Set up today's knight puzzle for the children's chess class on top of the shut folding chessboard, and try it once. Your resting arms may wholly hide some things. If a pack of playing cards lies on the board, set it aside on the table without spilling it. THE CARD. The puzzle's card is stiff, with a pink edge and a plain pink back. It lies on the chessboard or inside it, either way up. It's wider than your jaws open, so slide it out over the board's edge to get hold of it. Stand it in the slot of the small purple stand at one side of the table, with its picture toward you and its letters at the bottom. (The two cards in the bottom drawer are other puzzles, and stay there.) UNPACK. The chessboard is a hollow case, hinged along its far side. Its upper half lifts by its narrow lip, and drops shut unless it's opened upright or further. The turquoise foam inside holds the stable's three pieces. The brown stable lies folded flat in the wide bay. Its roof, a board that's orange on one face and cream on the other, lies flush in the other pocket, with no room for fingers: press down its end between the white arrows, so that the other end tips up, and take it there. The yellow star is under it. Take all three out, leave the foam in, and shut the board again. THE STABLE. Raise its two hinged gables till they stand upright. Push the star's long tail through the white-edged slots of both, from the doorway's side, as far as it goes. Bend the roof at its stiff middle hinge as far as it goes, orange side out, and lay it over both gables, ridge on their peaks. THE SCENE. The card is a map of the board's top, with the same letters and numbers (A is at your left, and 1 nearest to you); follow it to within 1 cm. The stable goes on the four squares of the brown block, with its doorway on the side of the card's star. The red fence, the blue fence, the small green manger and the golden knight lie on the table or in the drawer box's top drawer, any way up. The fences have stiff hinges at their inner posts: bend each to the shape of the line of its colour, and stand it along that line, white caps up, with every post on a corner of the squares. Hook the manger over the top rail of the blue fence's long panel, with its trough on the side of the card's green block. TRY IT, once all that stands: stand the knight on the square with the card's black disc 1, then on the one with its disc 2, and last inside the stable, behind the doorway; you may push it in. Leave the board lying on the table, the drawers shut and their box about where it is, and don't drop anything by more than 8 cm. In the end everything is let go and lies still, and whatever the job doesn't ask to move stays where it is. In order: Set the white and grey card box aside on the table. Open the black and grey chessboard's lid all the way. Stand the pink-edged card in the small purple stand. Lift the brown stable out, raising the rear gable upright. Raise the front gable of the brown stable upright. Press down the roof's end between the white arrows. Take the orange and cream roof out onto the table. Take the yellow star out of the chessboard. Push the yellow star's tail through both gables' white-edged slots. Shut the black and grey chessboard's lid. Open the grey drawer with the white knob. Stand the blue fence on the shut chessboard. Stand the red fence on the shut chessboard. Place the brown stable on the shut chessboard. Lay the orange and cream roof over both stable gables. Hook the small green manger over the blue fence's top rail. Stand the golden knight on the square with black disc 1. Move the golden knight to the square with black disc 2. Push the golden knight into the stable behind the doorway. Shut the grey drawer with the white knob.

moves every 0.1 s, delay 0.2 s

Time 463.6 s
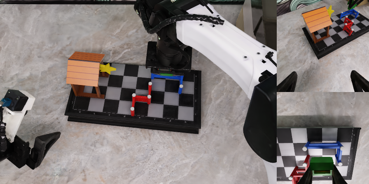C561 R519658353502599517599500488031 L449650315548557567581500442092

R500506499
R499511499
R500514500
R500517500
R500516501
R500516502
R500513503
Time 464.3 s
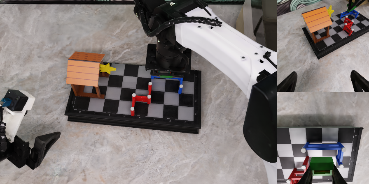C561 R519661353502599517599500488031 L449650315548557567581500442092

R501511503
R502509504
R503508504
R503508503
R503506502
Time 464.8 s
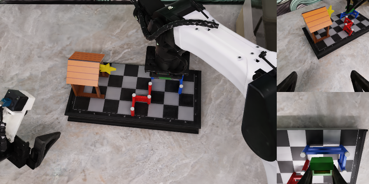C561 R519664354502599517599500488031 L449650315548557567581500442092

R503505502
R503504502
R503504502
R502504500
R502503500
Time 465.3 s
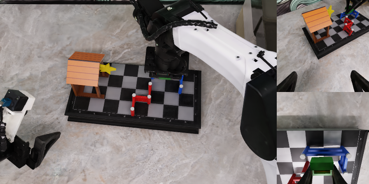C561 R518664354502598517599500488031 L449650315548557567581500442092

R502502500
hold
hold
hold
hold
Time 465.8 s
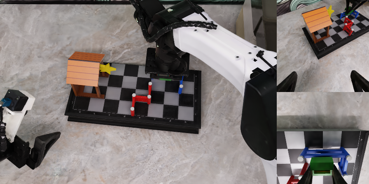C561 R519666354502599517599500489031 L449650315548557567581500442092

hold
R500500501500501501490
R501500502
R501501502
R501502502
R500502501
R499502501
R499502500
R499502500
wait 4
R499503500
R499505500
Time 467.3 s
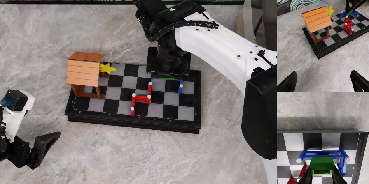C561 R520666355502598517599500488031 L449650315548557567581500442092

R499506500
R499506500
R499506500
R499506500
R499506500
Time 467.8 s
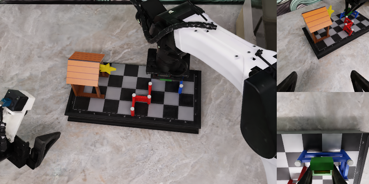C561 R519668355502599517599501488031 L449650315548557567581500442092

R499505500
R499503500
hold
hold
hold
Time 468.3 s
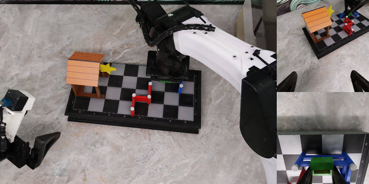C561 R519670355501599517599501488031 L449650315548557567581500442092

R500500500500500500514
R500500500500500500511
R500500500500500500509
hold
hold
hold
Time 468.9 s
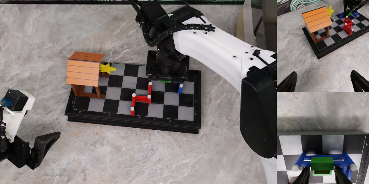C561 R519670355501599517599501488042 L449650315548557567581500442092

R500495499
R500489499
R500485498
R499479499
R498476500
R499474500
R500470499
R501464498
